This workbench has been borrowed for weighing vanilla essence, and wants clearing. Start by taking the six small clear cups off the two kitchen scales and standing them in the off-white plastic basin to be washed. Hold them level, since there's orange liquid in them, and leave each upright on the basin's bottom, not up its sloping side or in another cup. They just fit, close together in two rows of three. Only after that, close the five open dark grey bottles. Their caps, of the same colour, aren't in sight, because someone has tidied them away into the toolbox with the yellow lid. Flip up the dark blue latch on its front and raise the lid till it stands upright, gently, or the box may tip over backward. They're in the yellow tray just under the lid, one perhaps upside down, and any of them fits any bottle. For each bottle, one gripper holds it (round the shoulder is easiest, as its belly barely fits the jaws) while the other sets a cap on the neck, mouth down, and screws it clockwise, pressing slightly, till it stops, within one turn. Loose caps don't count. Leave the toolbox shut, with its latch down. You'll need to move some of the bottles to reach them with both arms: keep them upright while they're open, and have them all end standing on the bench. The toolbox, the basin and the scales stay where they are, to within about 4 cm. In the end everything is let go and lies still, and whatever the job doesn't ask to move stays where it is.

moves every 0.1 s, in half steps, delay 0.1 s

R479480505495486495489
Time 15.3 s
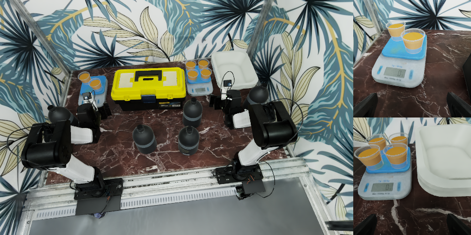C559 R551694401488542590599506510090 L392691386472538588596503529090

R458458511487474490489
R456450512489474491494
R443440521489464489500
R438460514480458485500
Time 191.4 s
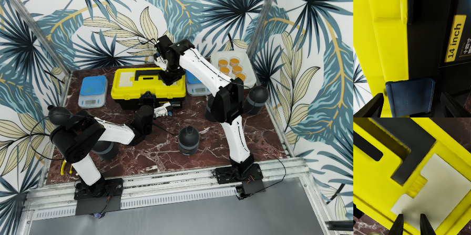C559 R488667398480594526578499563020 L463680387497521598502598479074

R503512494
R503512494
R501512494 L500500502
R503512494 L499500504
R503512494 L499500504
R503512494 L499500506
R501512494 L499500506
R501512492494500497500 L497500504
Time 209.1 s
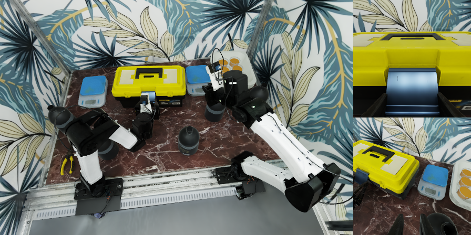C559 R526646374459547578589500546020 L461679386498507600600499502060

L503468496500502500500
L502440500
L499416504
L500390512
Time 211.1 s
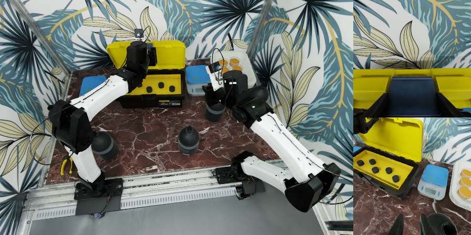C559 R526646374459547578589500546020 L461635425498524597600499502060

L504474543502502498500
L504476535
L504478533504500499500
L504480531
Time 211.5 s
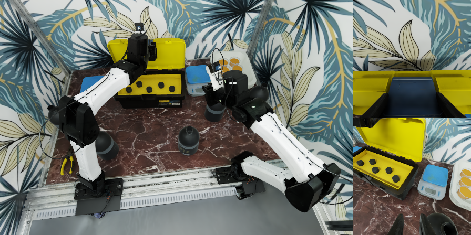C559 R526646374459547578589500546020 L460634430499528596600499502060

L504480531504500499500
L504482529
L504482529504500499500
L505482525506500499500
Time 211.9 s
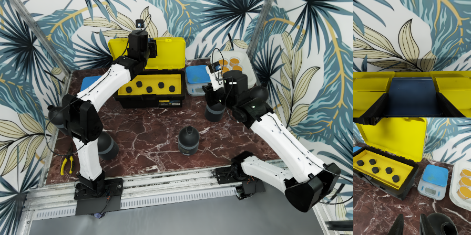C559 R526646374459547578589500546020 L460634433499530595600499502060

L504482519506500497500
L504482515508500497500
L504482513508500497500
L504482513508500497500
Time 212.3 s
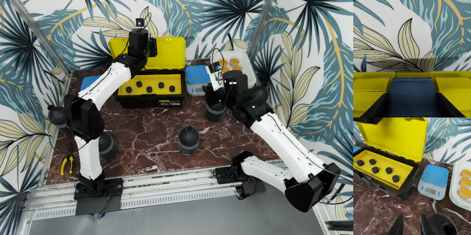C559 R526646374459547578589500546020 L460635434499531595600499502060

L504482513508500497500
L505482511508500497500
L505482509508500497500
L503482506508500497500
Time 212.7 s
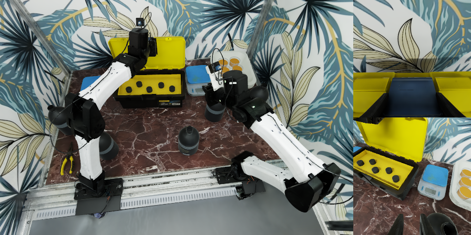C559 R526646374459547578589500546020 L460635435498531595600499502060

L503482504508500499500
L504482503508500499500
L502482502508500499500
L500482502506500499500
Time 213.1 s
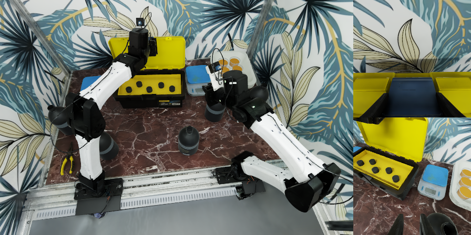C559 R526646374459547578589500546020 L460635436498530595600499502060

L498482502506500499500
L498482500506500499500
L500482500506500499500
L500482500
L500484500
L498484500
L498484500
L498484500
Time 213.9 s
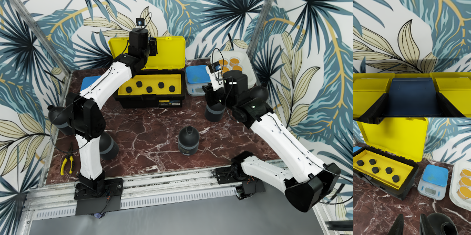C559 R526646374459547578589500546020 L460635436498530596600500502060

L500484498
L500486498
L498486498
L496486499
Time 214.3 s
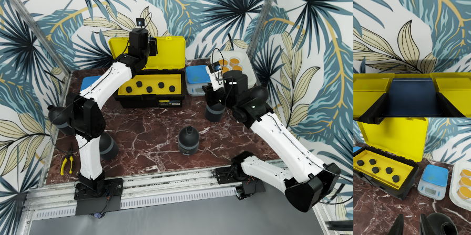C559 R526646374459547578589500546020 L460635436499529596600500502060

L498486498
L498486498
L498488498
L498488498
L498488498
L498488498
L498490498
L498488498
L498490498
L498490498
L498490498
L498490498
L498490498
L498492498
L498492498
L498492498
R500500500500500500524 L498492498500500498515
R500500500500500500524 L498492498500500498515
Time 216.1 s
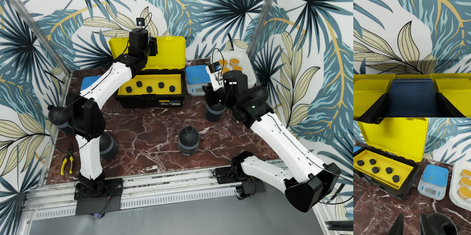C559 R526646374459547578589500546031 L461632437499525597600498502064

R500500500500500500513 L499510496494500501510
L504580501475502509500
L512644514459502517500
L514664516453504520500
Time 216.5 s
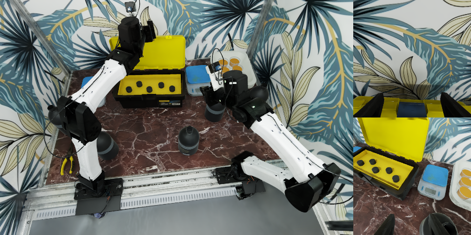C559 R526646374459547578589500546043 L459612434499507600599490502074

L512658514455504518500
L509634509459502517500
L504590501470502512500
L500530466481502506500
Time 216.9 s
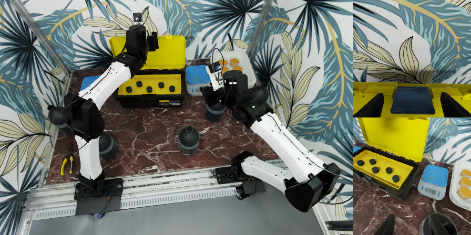C559 R526646374459547578589500546043 L460629437498521598600497502074

L498488435490502503500
L498464409
L498438423
R484512512491498495500 L478432422506502497500
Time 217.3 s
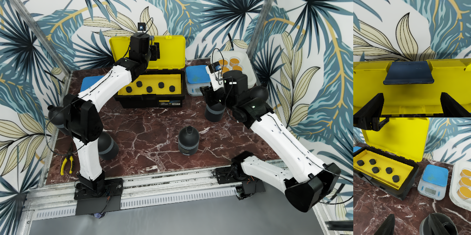C559 R526646374459547578589500546043 L463636429501531595600501499074

R466526526483496490500 L458454422504502497500
R453530534476496485500 L447484412498504500500
R463524523481496487500 L460478438
R467520520481496487500 L465470441504506497500
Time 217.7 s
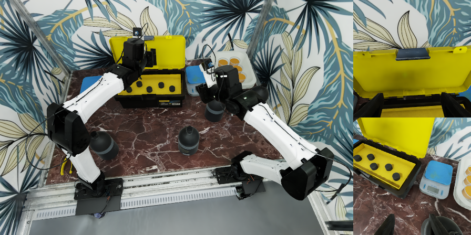C559 R520653380461558571587499549043 L458636417503534594600501497074

R469512520483498490500 L466474433503508496500
R455516533477496487500 L459486416500510498500
R467520522481498487500 L468472437502508498500
R470528516477498487500 L468472437502508498500
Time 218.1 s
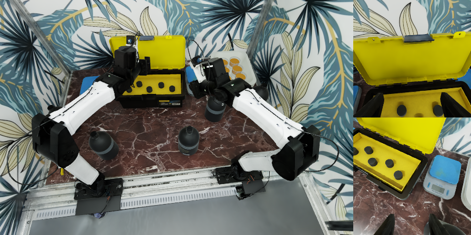C559 R514656386463567565586499551043 L453637407507536593600500493074

R470526516478498485500 L468482433500510500500
R456526529474496484500 L459502416496512501500
R469524518479496487500 L468494435498508502500
R472530512476496485500 L470488436500510502500
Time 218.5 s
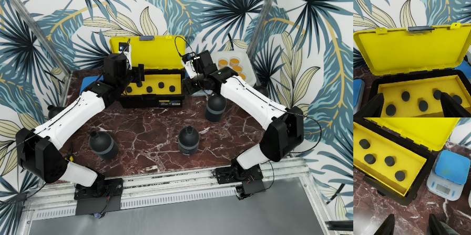C559 R509659390466574558585499552043 L450638399511538592599499489074

R468530510474496484500 L471494432498512502500
R454530524472494482500 L461510414494512503500
R466530510476494485500 L468500433496508503500
R471538504472494482500 L470498434497510504500
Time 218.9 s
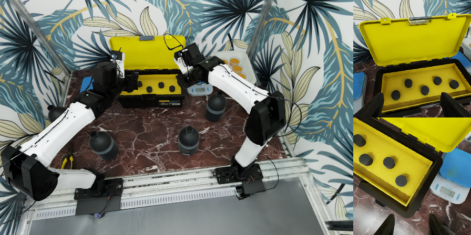C559 R502664397471583548584498554043 L444639387515540590599498484074

R471536504470494482500 L471506430496512503500
R460534515470494482500 L464518419491512505500
R469538502474494484500 L472508434496510503500
R479540489472494484500 L477502443497510504500
